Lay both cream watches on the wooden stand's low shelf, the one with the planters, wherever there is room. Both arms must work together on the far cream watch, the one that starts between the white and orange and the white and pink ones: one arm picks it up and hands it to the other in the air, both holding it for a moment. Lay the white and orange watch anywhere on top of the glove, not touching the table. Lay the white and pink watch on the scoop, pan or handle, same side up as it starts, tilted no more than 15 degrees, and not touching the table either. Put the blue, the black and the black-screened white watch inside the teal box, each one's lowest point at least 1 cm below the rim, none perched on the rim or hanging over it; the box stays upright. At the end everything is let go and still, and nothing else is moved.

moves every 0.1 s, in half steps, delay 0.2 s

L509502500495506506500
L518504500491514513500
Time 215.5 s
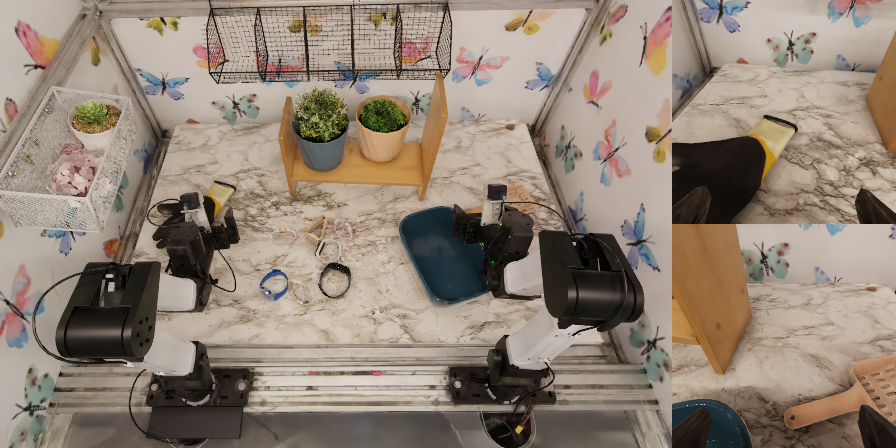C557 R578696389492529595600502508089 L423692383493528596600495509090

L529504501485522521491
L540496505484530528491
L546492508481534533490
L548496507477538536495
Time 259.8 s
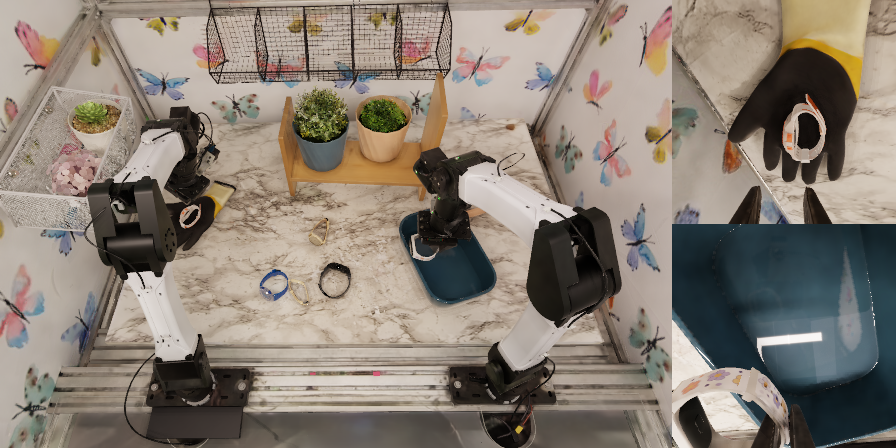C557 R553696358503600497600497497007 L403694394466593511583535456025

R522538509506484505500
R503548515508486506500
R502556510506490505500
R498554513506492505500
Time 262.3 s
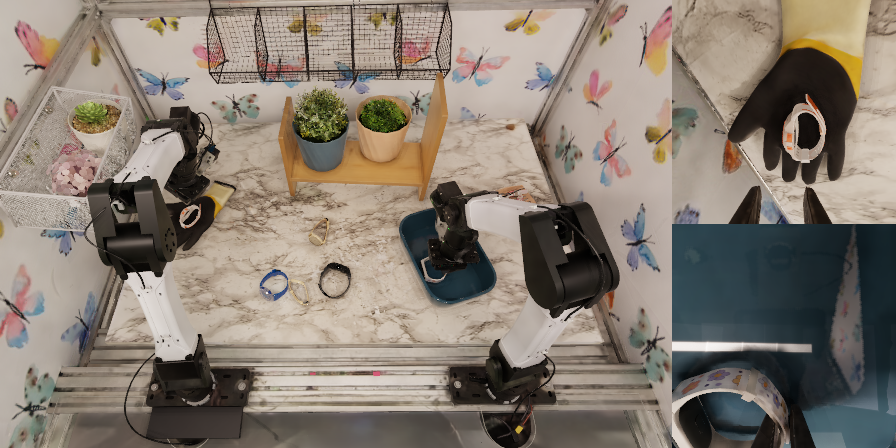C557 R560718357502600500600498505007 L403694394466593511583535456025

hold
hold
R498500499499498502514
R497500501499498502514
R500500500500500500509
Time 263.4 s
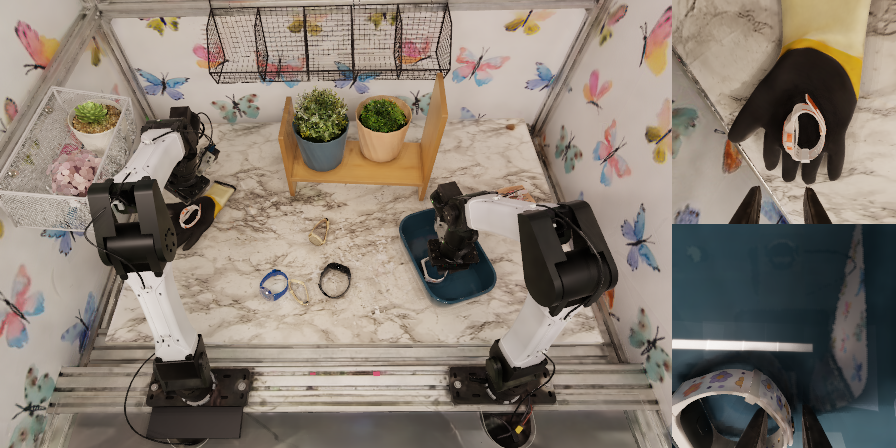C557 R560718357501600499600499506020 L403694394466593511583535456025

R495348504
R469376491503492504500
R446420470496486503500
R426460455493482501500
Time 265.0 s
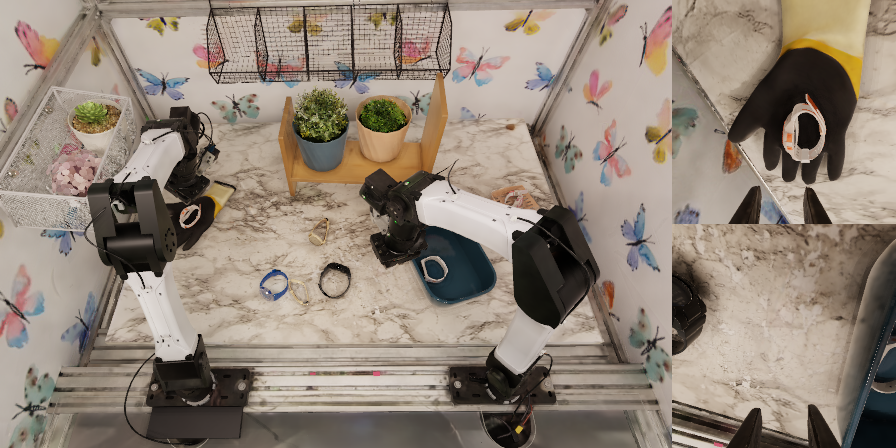C557 R524697351494600502592505538029 L403694394466593511583535456025

R420494495506486510500
R415494495506486510500
R403494493506482510500
R418494494505486507500
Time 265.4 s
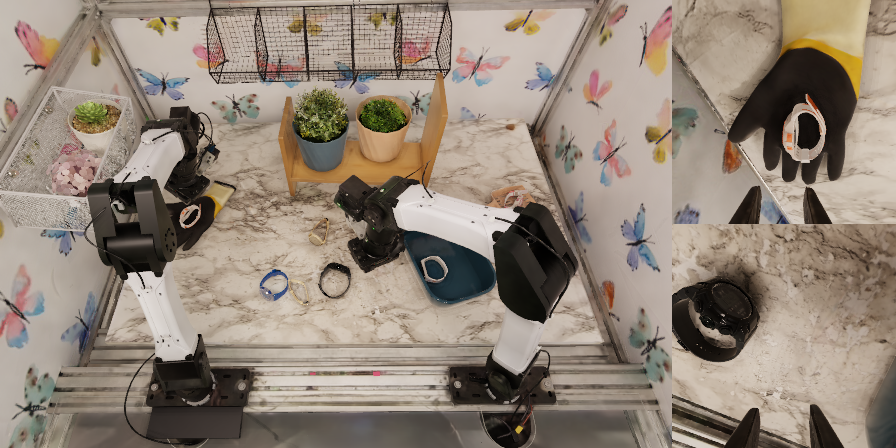C557 R512698349491600503588506547029 L403694394466593511583535456025

R419494492505486507506
R415494490504484509506
R403494488506480510500
R421496488505484507500
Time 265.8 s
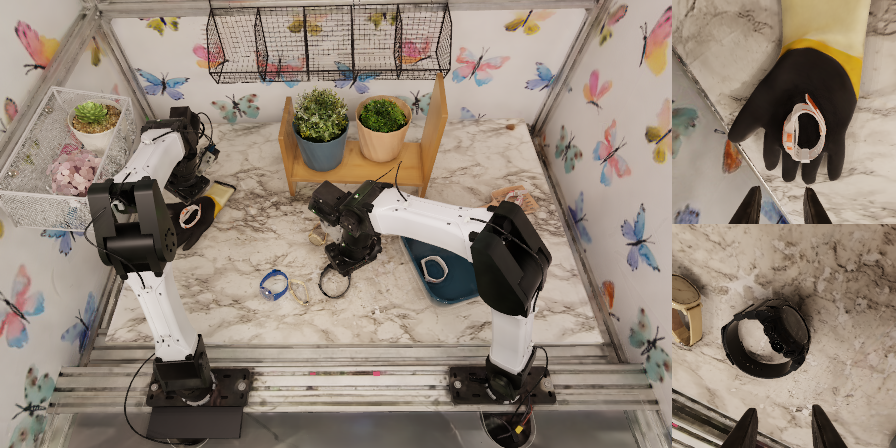C557 R500698348488599504583508555034 L403694394466593511583535456025

R421496488505484507500
R416494488505482507500
R404494487504478509500
R423496483504480506500
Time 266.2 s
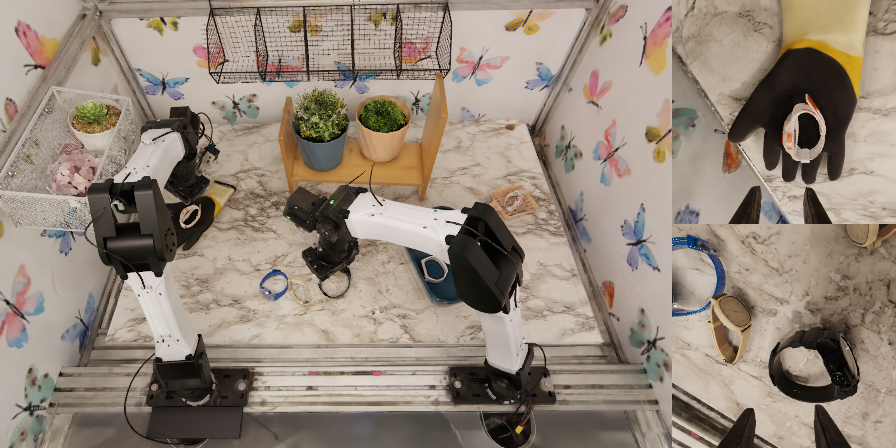C557 R487698347485599505578509562034 L403694394466593511583535456025

R427498480504478505505
R429498481504478505505
R423498483504478505500
R431500481503480504500
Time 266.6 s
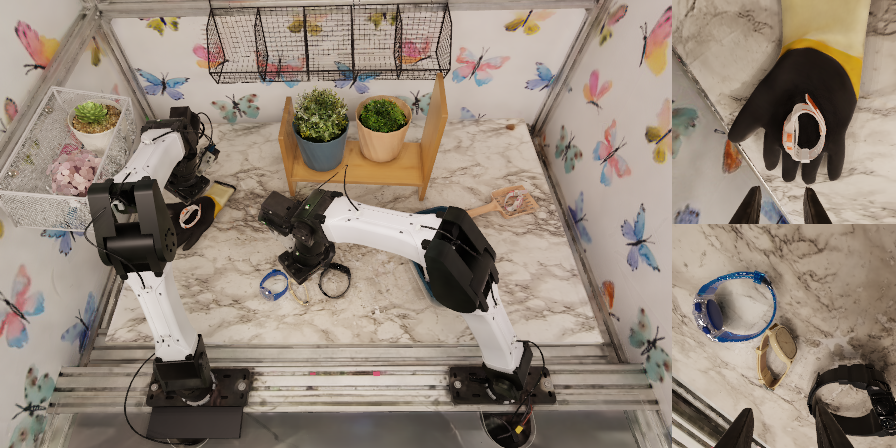C557 R475698345481598505571510570039 L403694394466593511583535456025

R453500483502486501500
R463498485502488501500
R467498485502488501500
R466498487501490503500
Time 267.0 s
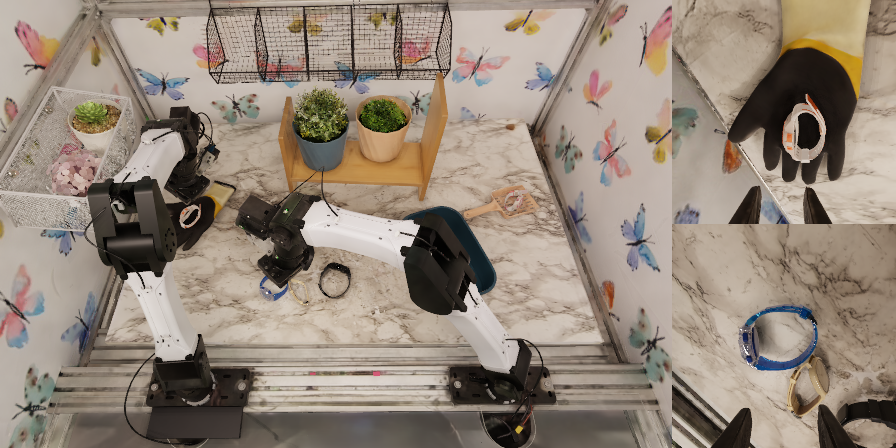C557 R467699344479598505566510574039 L403694394466593511583535456025

R469500486501490503500
R472500485502490501500
R472498485502490501500
R472498485501490503500
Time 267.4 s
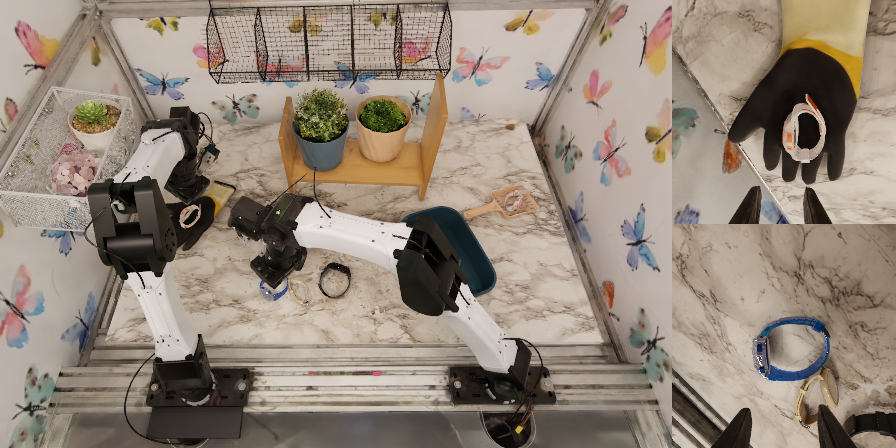C557 R463699344478597505563510577039 L403694394466593511583535456025

R474500485502492501500
R480500485500494500500
R484500487
R490500488
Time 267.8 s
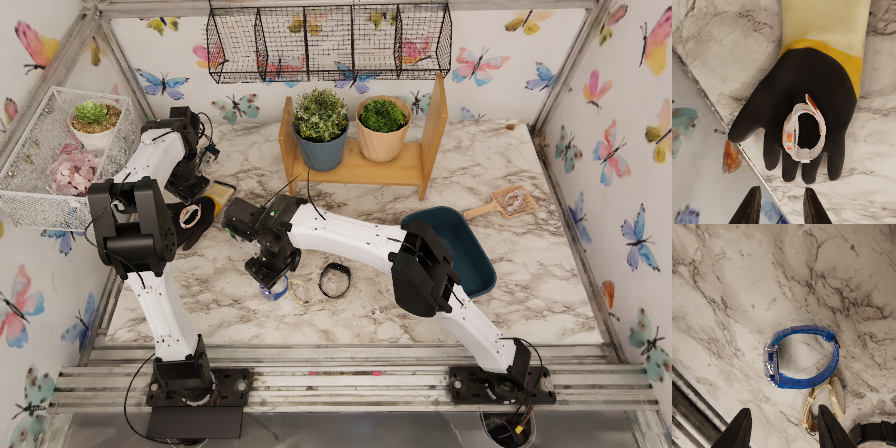C557 R460699343477597505561510578039 L403694394466593511583535456025

R492500489
R489500490
R489498490
R492500494
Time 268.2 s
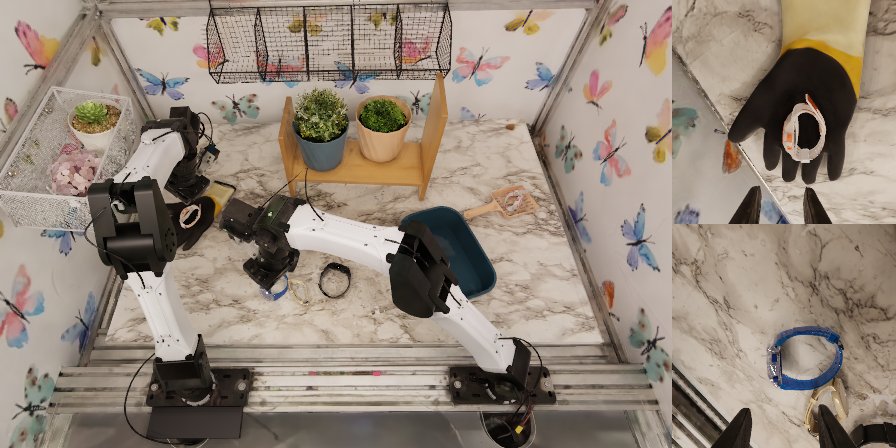C557 R459699343477597505561510579039 L403694394466593511583535456025

hold
hold
hold
hold
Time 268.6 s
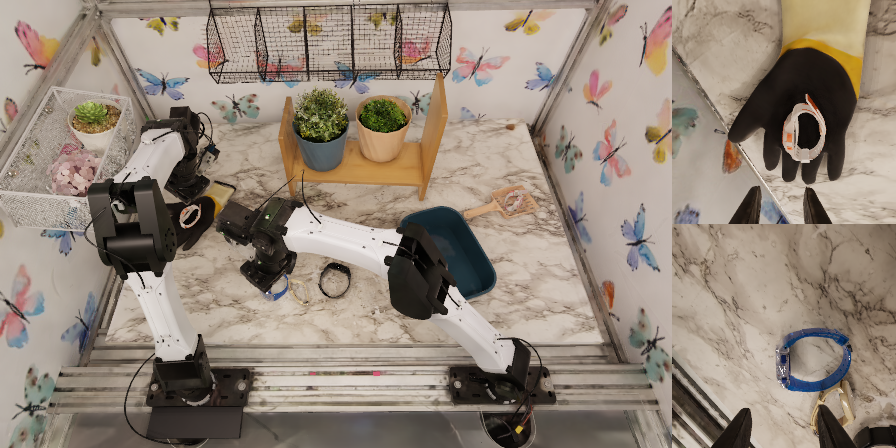C557 R458699342477597505560510580039 L403694394466593511583535456026

R492522503
R485546503
R479564505
R478572504
R481566502
R485556499
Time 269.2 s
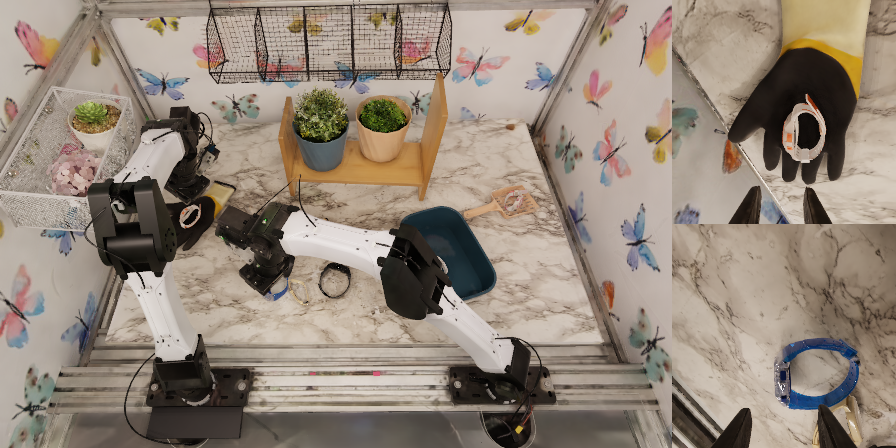C557 R456706342478597504560510580039 L403694394466593511583535456026

R487542498
R489534499
R492528498
R494528499
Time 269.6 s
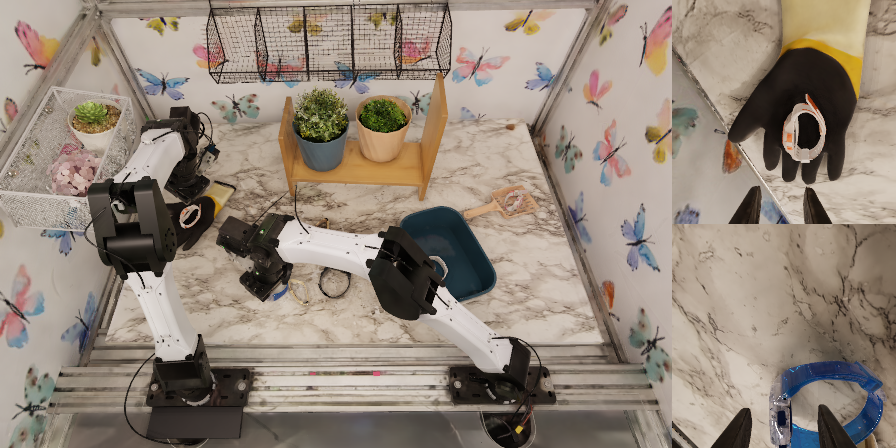C557 R455713343478597504560510580039 L403694394466593511583535456026

R497526496
R497524496
R500520496
R502518496
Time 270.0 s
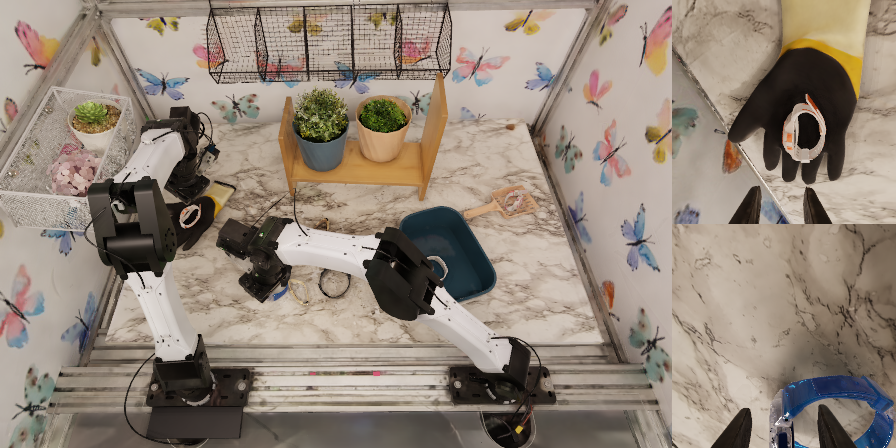C557 R454715343477597505559510580039 L403694394466593511583535456026

R503516495500502500495
R503514495500502500495
R503512495500502500492
R500506496499502502492
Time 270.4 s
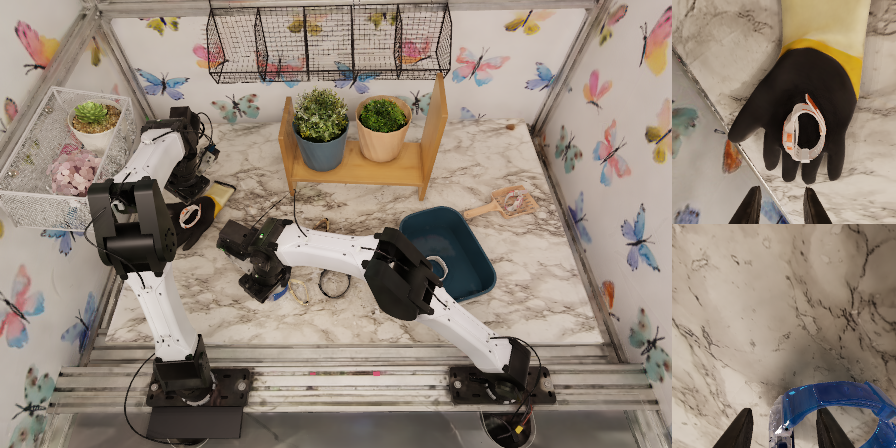C557 R454717343477597505559510580035 L403694394466593511583535456026

R499502497499502502492
R500498500499502502492
R497494501499502502492
R500494500499502502492
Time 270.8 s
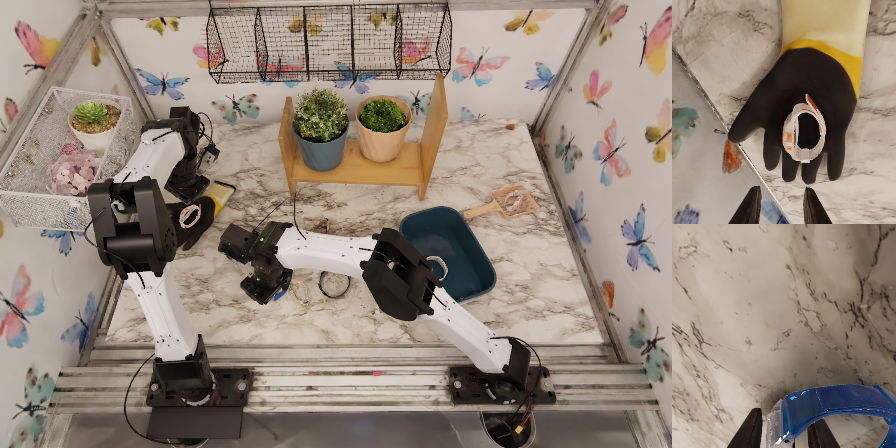C557 R454718342477597504559510580023 L403694394466593511583535456026

R500494500500502500492
R500494500500500500492
R502494501500500500494
R502494501502500501495
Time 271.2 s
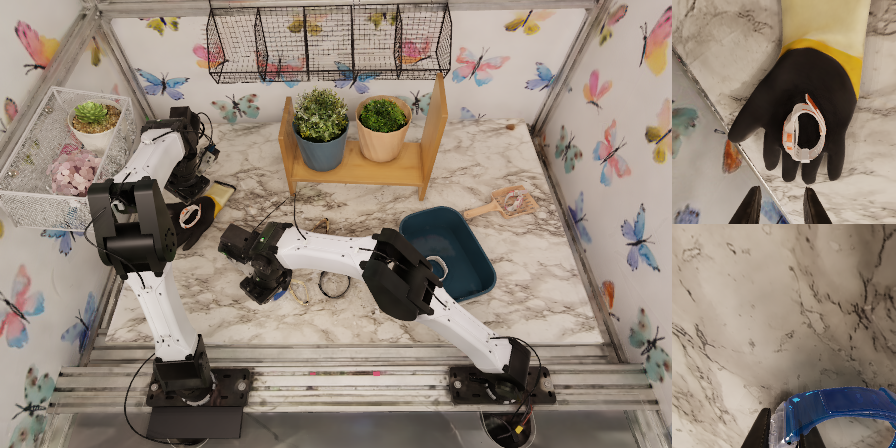C557 R454718342476597504560511579015 L403694394466593511583535456026

R502494501502500501495
R502474501502500501506
R502456501
R502426501
R499398502
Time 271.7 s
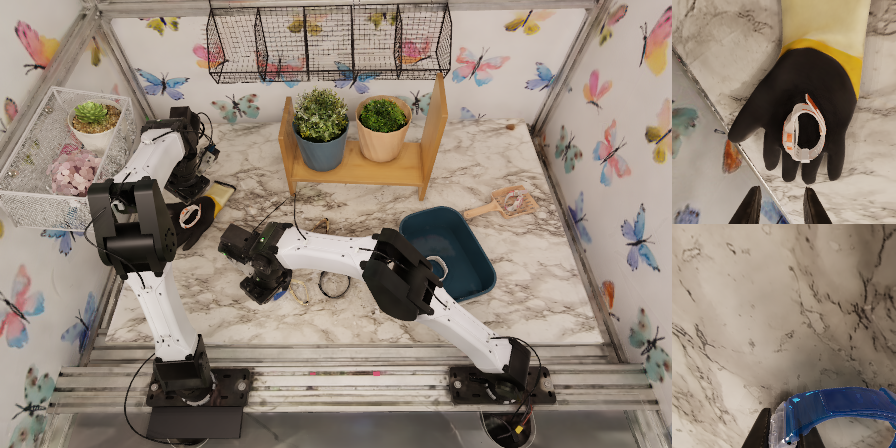C557 R454718342477597504560511579014 L403694394466593511583535456026

R496394503
R502406501
R508438497
R509460496
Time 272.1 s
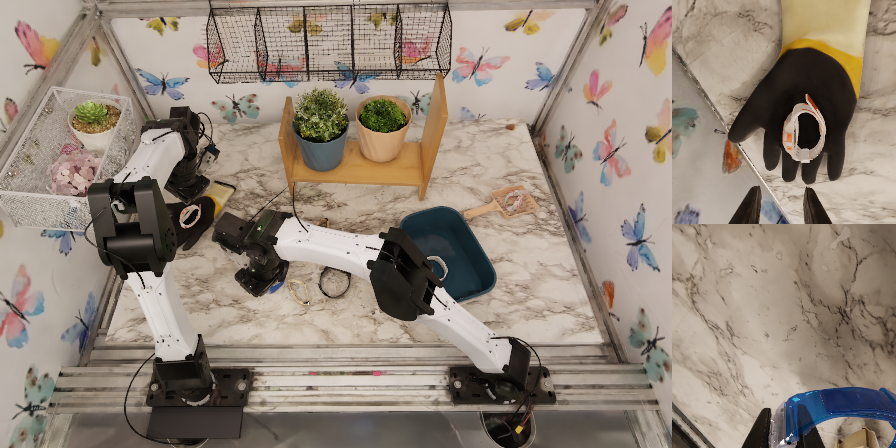C557 R453708343476597504560512579014 L403694394466593511583535456026

R508480497
R505482498
R500482500
R497480501
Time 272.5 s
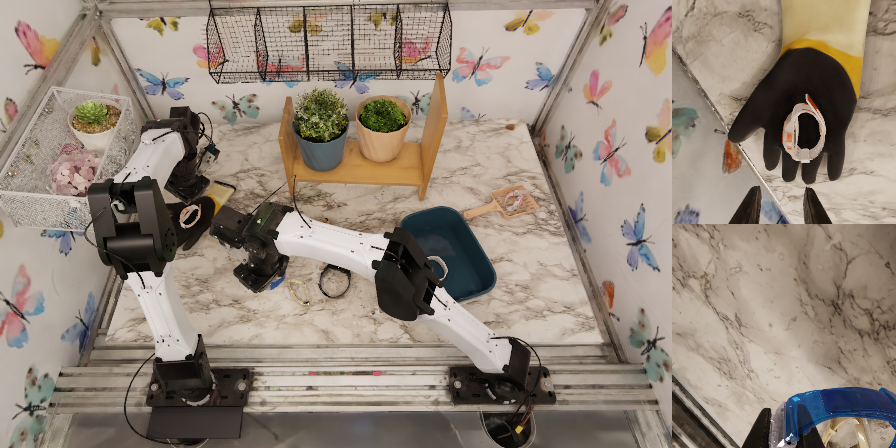C557 R454704342477597503560511579014 L403694394466593511583535456026

R497482501
R495482502
R495484502
R496486503
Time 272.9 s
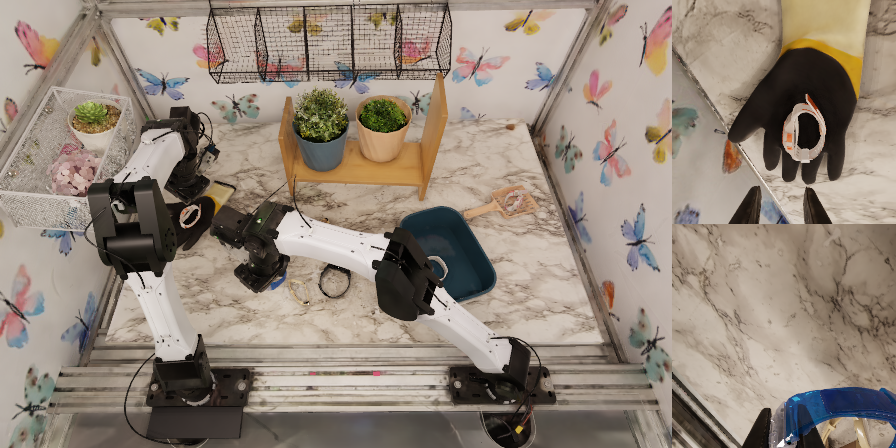C557 R454703342477597503560511579014 L403694394466593511583535456026

R497492501
hold
hold
hold
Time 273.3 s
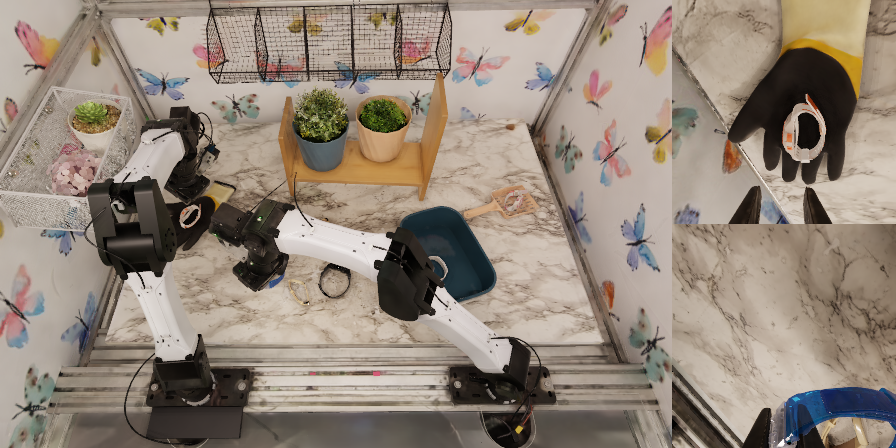C557 R454701342476597504560512579014 L403694394466593511583535456026

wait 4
R530498502499504497500
R559492503499508497500
R556490504499508497500
R556480513503510504500
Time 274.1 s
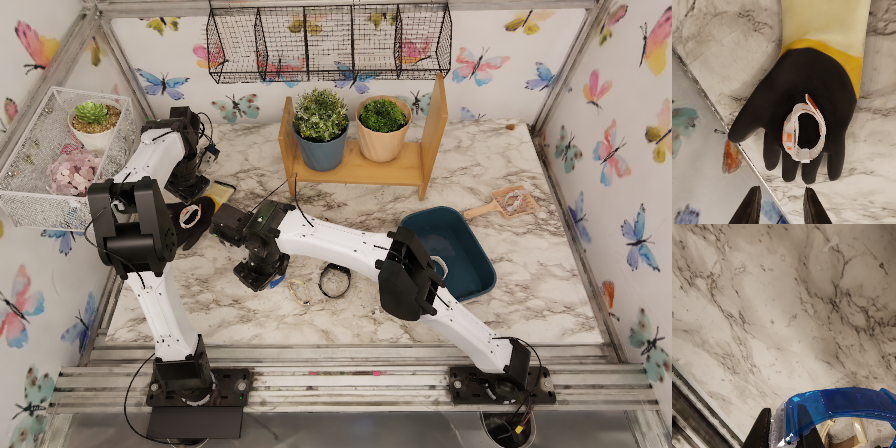C557 R458702340479598503560511579014 L403694394466593511583535456026

R558484523504512506500
R583496522499514502500
R560498524501512503500
R554494521501510503500
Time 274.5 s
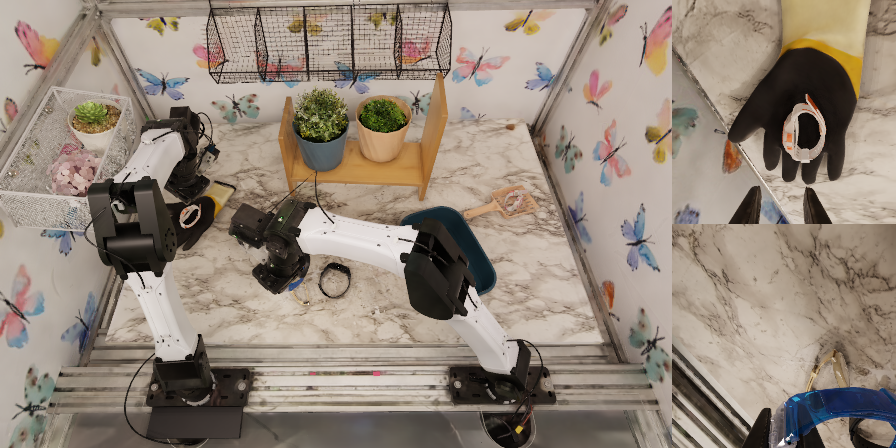C557 R469697339479598504563511577014 L403694394466593511583535456026

R559496517501510503500
R581498512500512500500
R562498514500510500500
R562494519499510502500
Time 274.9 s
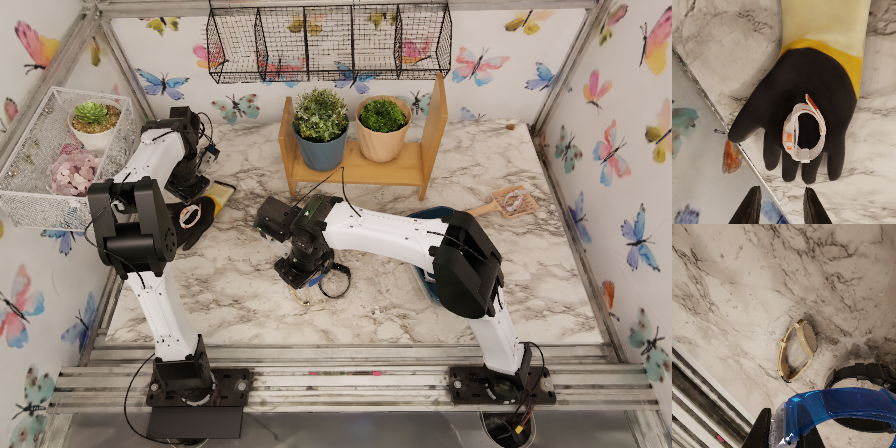C557 R480695341479598505567511574014 L403694394466593511583535456026

R566498516500510500500
R588506509497510496500
R567504510498508499500
R564502510498508499500
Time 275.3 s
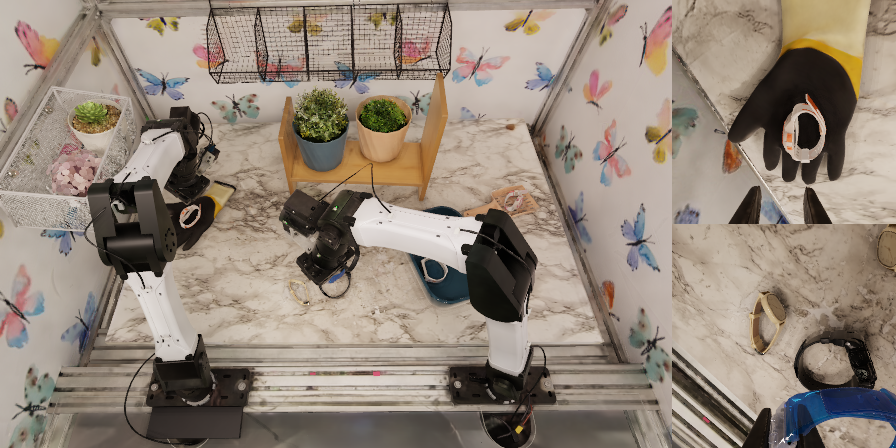C557 R491692342479597507571511569014 L403694394466593511583535456026

R569506511498506499500
R586510508497508496500
R566510507497504496500
R564508506498504499500
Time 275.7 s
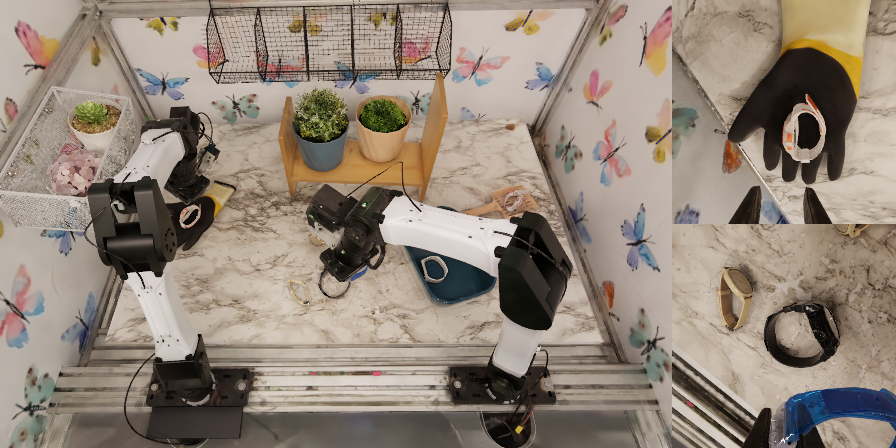C557 R500691343479597509575511565014 L403694394466593511583535456026

R572512503496504498500
R592518500494506495500
R568512503495504497500
R567514501495502497500
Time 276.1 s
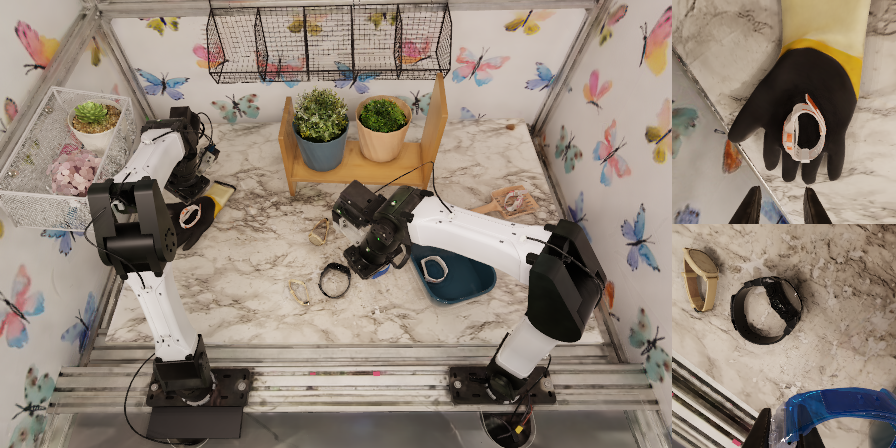C557 R514690345479597511579510560014 L403694394466593511583535456026

R573520497493502496500
R590522495491504495500
R569518497493502496500
R566518493493500496500
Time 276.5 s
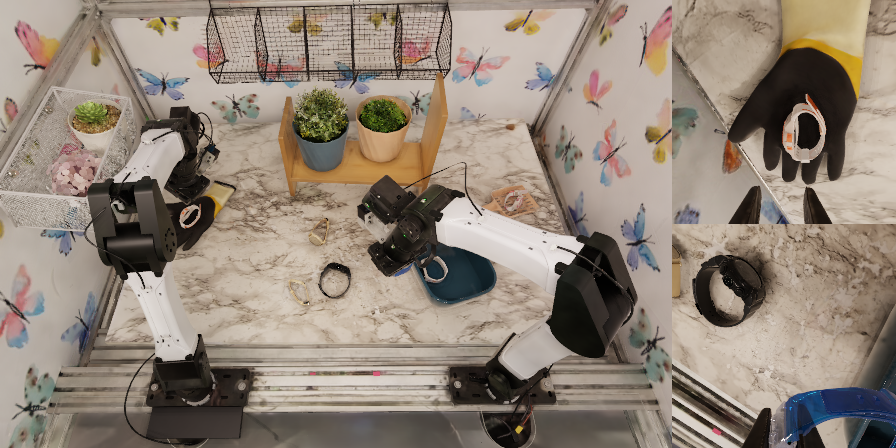C557 R523689346480597512582510557014 L403694394466593511583535456026

R572522492493500496500
R588526491491504495500
R569522493491502495500
R565520491490500497500
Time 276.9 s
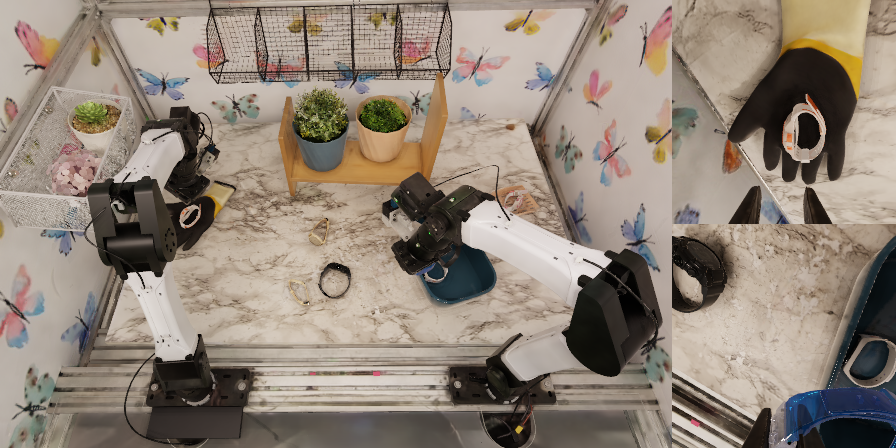C557 R537689347481597514585509551014 L403694394466593511583535456026

R571524489490500497500
R587526488489502499500
R565522486489500499500
R556536488491496500500
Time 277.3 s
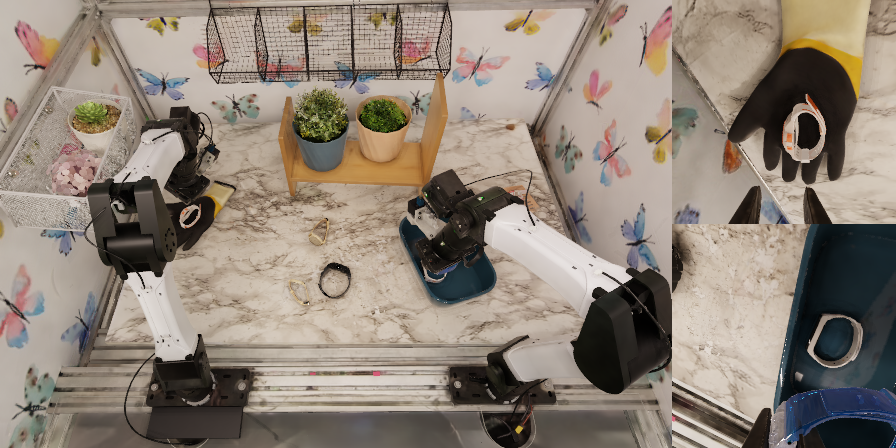C557 R549690348483597515588508546014 L403694394466593511583535456026

R554554487489494499500
R565566488488498501500
R547578497493498501500
R520580501498494504500
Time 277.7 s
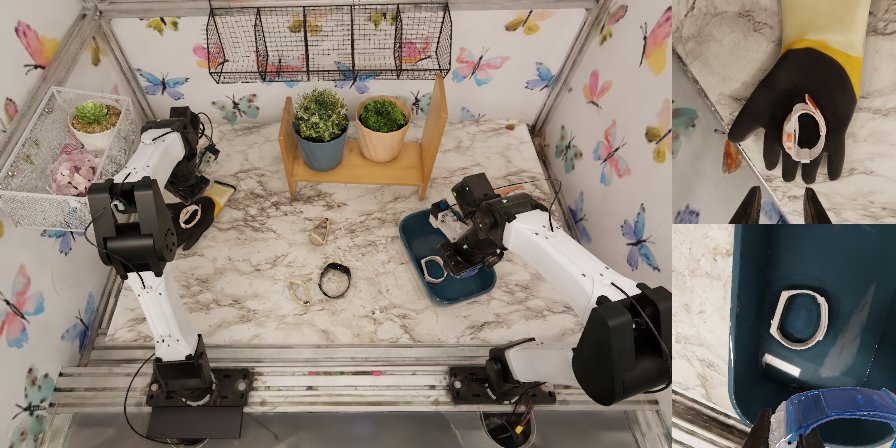C557 R560695347486598513590508542014 L403694394466593511583535456026

R501576503497492505500
R495568506497492505500
R491560509497494505500
R493554505497496505500
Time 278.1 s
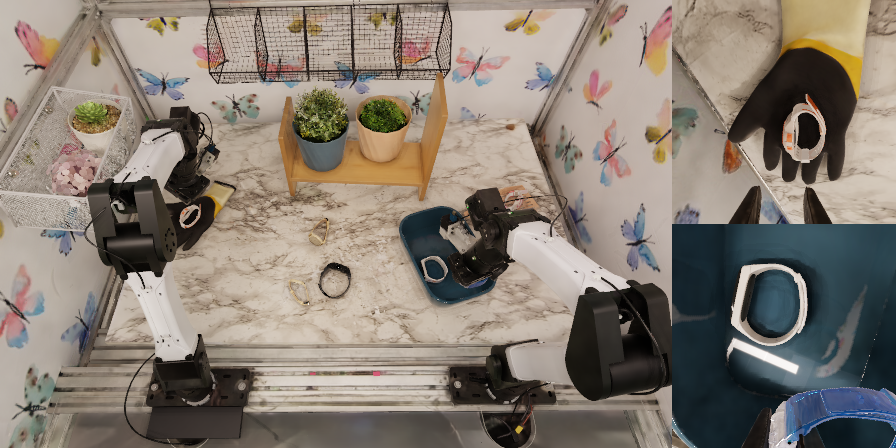C557 R563705347486598513590507543014 L403694394466593511583535456026

R493548501495496504500
R495544497495496504500
R494542495495496504500
R496536491494496504500
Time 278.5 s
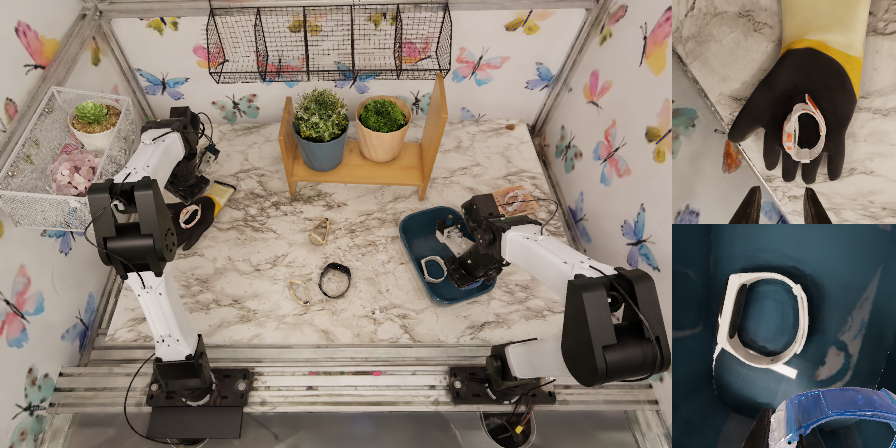C557 R563710348486598514590507543014 L403694394466593511583535456026

R496534491491496504500
R497534489491496504500
R497534487491496504500
R497532485491496504500
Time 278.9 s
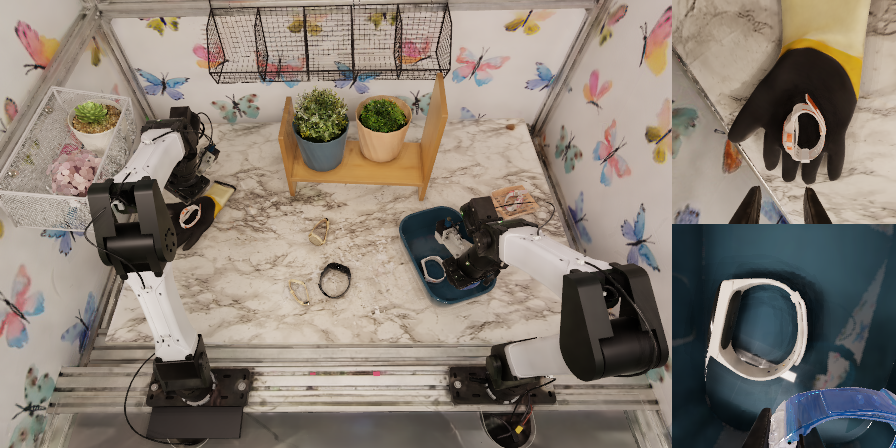C557 R562712349485598515590507543014 L403694394466593511583535456026

R497532485492496503500
R497530485490496502500
R497528483489498503500
R499524484489498503500
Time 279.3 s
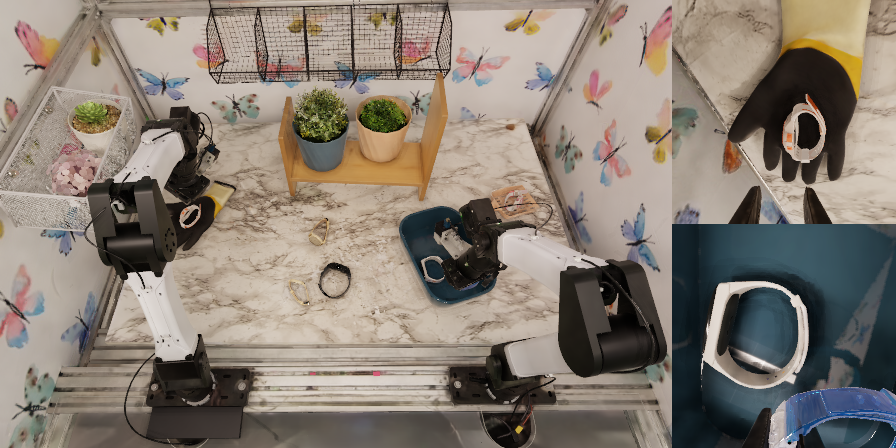C557 R562713349485598516590507544014 L403694394466593511583535456026

R499522484490498502500
R497522483489498503500
R499524484489498503500
R499520484492498503500
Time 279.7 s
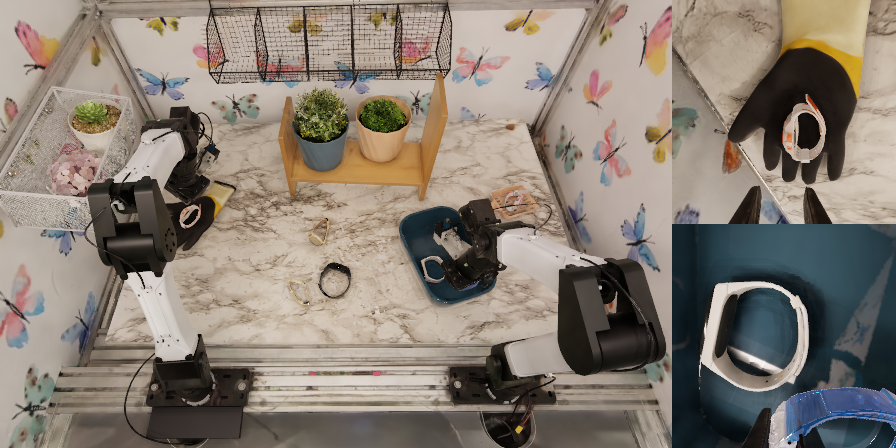C557 R562714349485598515590507544014 L403694394466593511583535456026

R498512490495498502500
R499504497
hold
hold
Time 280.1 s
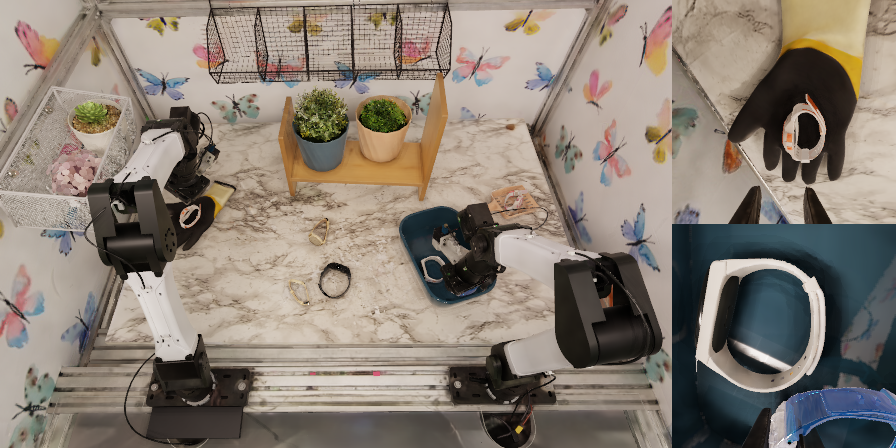C557 R562717347484598511589510544014 L403694394466593511583535456026

hold
hold
R500498500500500500514
R500498500500500500514
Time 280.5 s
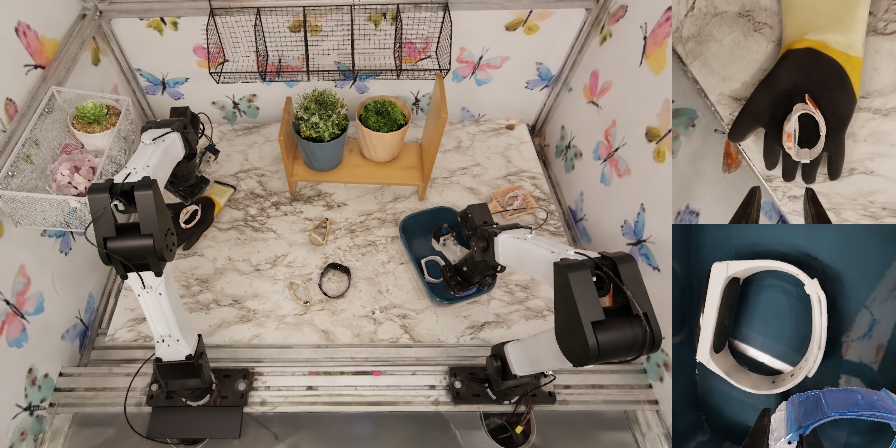C557 R562717347483598511589510544014 L403694394466593511583535456026

R500498500500500500509
hold
hold
hold
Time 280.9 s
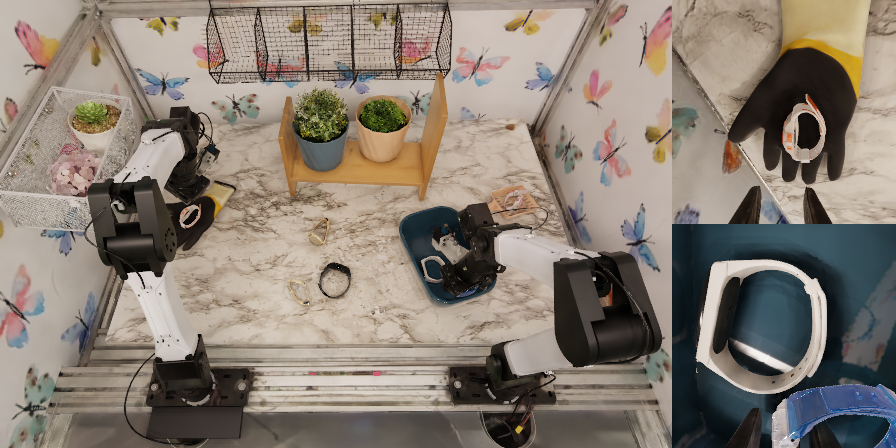C557 R562717347483598511589510544027 L403694394466593511583535456026

R505474498
R509448496
R511406497
R509378496
R479384489502490496500
R452406480501480494500
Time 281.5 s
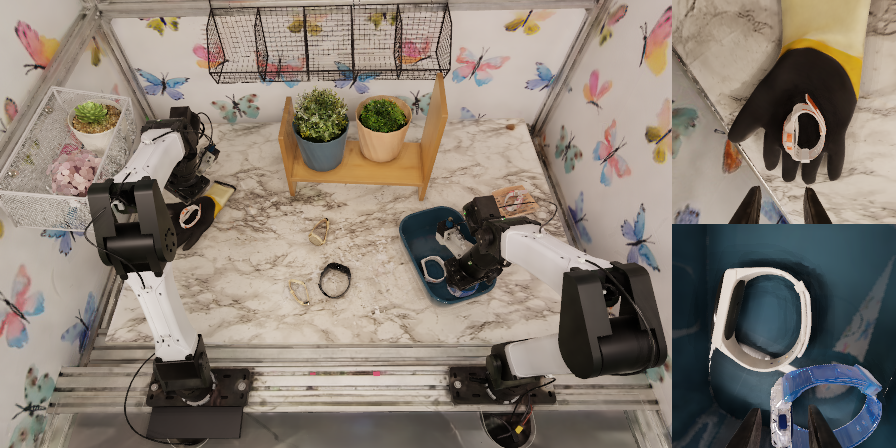C557 R563705349483598514589509544027 L403694394466593511583535456026

R428452474498474490506
R422482480502474487506
R428500492505480487500
R426504505509482487500
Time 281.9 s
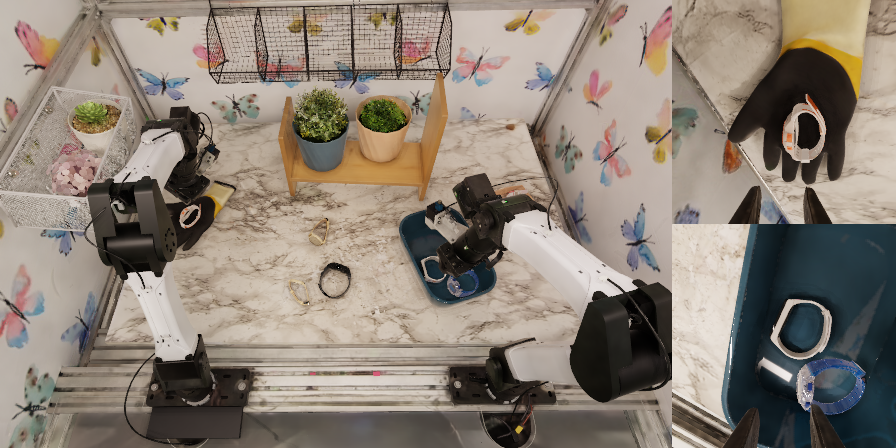C557 R552694347482597514581506558033 L403694394466593511583535456026

R421500518515482488500
R420496524520482492500
R417496527522480493506
R417496527522480493506
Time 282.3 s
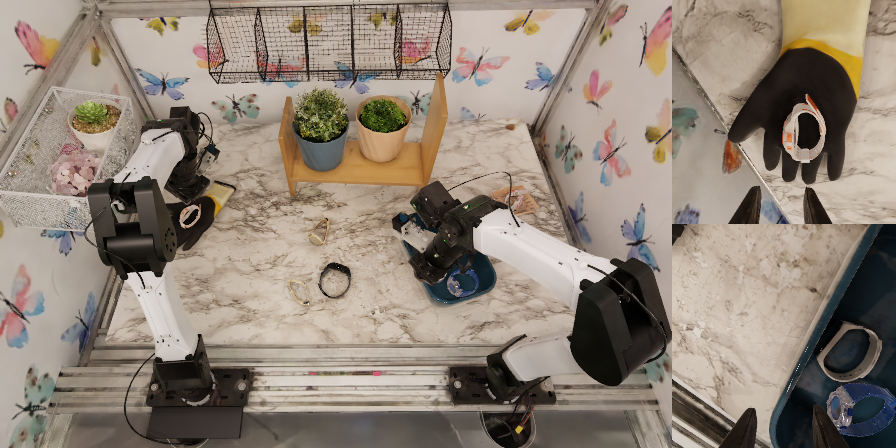C557 R539696345486598512571501571033 L403694394466593511583535456026

R415496526522480493500
R412496527522480493500
R410496526522478493500
R413496525522478493500
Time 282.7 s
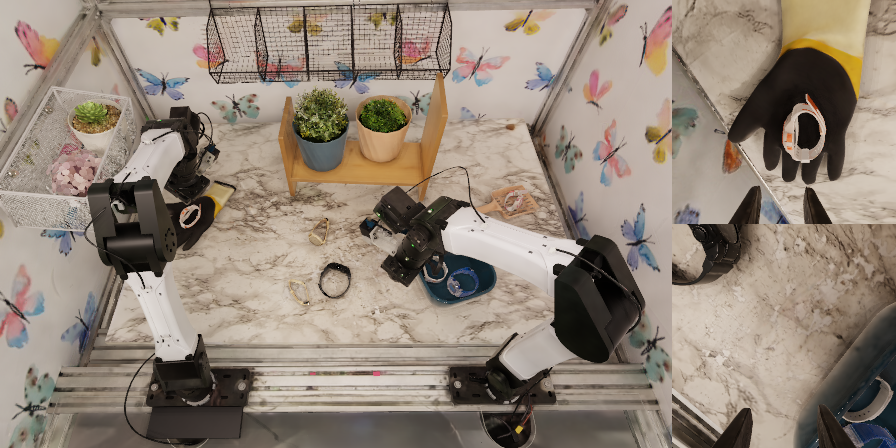C557 R526697347488598517559494580038 L403694394466593511583535456026

R415496522521478495507
R422494521521478495507
R431494521519480494500
R441494519516482495500
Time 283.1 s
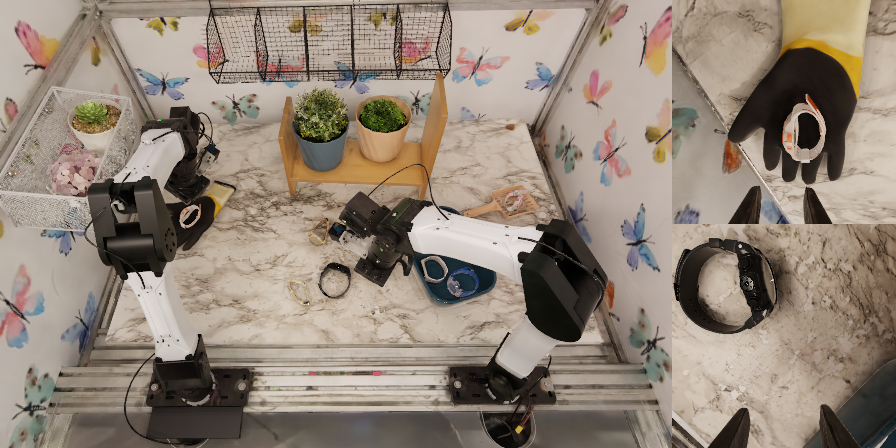C557 R513698348488597521548487587045 L403694394466593511583535456026

R459494515513488496500
R465494511513490497500
R468496510513490497500
R466496510513490497500
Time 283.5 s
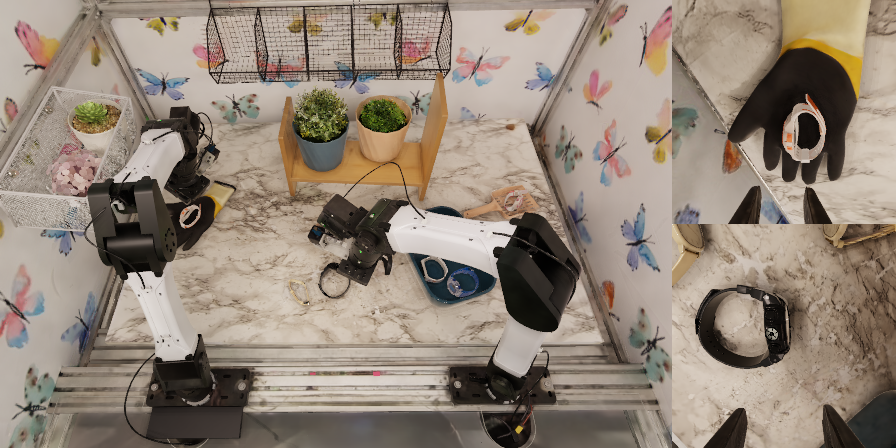C557 R507698350489596524542483589045 L403694394466593511583535456026

R468496510511490497500
R470494510510492498500
R470494510510492498500
R473496509510492498500
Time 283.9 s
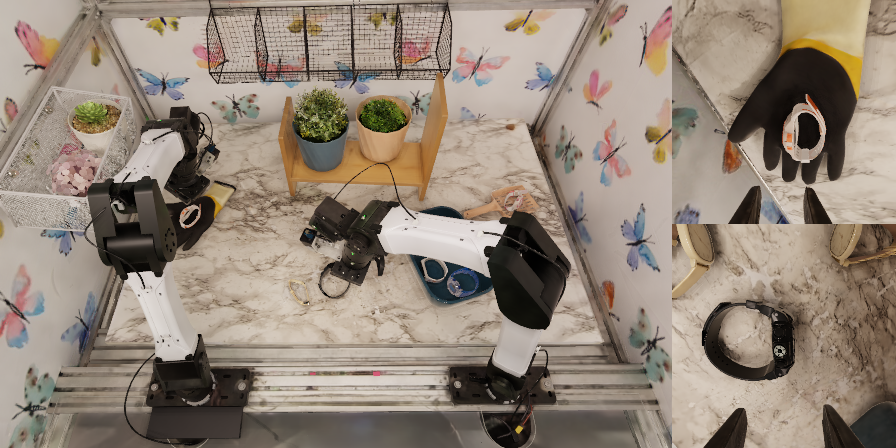C557 R503698350489596525537480591045 L403694394466593511583535456026

R476498508510494498500
R481498506508496497500
R486496506507498499500
R486494506507498499500
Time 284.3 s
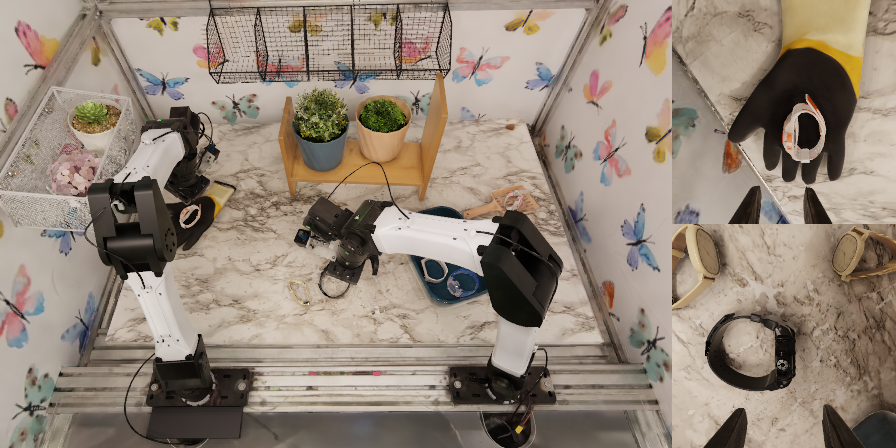C557 R501698351489596526534479592045 L403694394466593511583535456026

R488494505507498499500
R488494505507498499500
R492496503
R496498503
